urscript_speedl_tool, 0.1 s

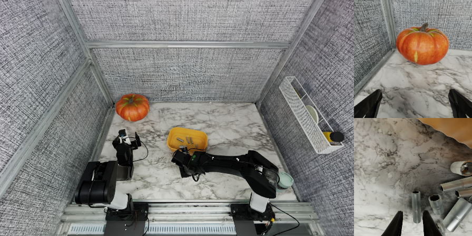R 62 843 305, -7 97 24, 97 1 25, 27. L -284 748 475, -23 18 96, 97 0 24, 92. Camera 872, 0 78 63, 100 0 0

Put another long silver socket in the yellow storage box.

speedl(in_tool([0.000, 0.000, 0.000, 0.00, 0.00, 0.00]), a=5) # right
rq_move(180) # right
speedl(in_tool([0.000, 0.000, 0.000, 0.00, 0.00, 0.00]), a=5) # left
rq_move(0) # left
